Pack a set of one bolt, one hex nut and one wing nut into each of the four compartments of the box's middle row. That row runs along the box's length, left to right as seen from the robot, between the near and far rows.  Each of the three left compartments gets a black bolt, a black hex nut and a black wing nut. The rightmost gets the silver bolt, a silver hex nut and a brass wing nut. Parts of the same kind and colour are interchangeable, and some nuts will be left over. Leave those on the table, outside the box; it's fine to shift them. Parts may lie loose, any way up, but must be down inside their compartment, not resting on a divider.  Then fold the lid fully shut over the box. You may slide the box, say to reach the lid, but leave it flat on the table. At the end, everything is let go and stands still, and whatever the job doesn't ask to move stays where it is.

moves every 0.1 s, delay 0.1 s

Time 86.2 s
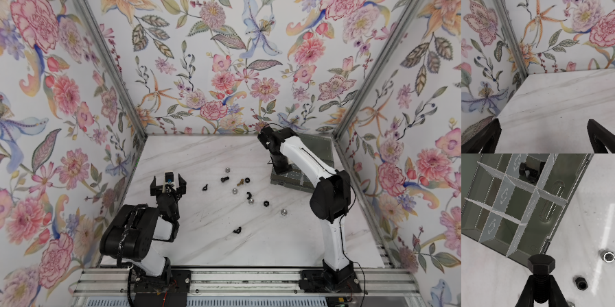C550 R563689383531594516513512402015 L433688373470505595593522528095

R540512540498525529490
R537516543501525531490
R521517535503517526490
R507518529504511520490
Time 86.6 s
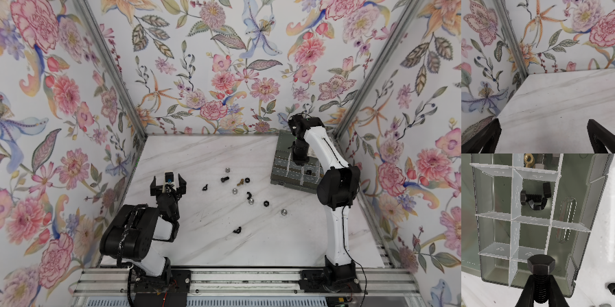C550 R583695396512599507481510402015 L433688373470505595593522528095

R493520518503504513490
R484522513503501510490
R484525509502500507490
R486527506501500506490
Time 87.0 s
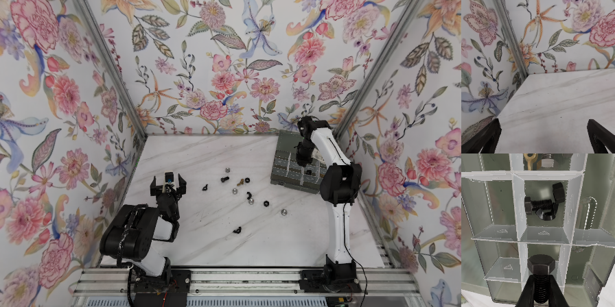C550 R587704400504600506474507404015 L433688373470505595593522528095

R487526506501501505490
R487528505500501505490
R488523505499501504490
R490519503499501503490
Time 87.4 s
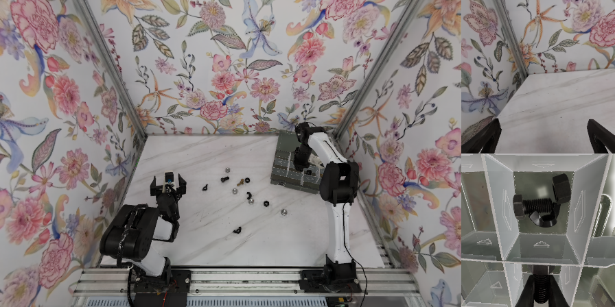C550 R586713400502600504474504404015 L433688373470505595593522528095

R490510503500501503490
R490501503501501503490
R490497503502501503490
R490497502501501503490
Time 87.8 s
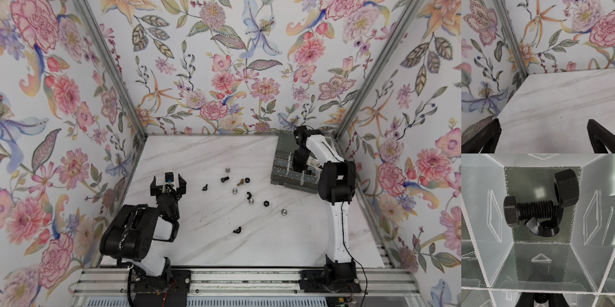C550 R586717400502600502473502404015 L433688373470505595593522528095

R490497502501501503490
R490497502501500503490
R490497502501500503490
R492497502501500503490
R495497502
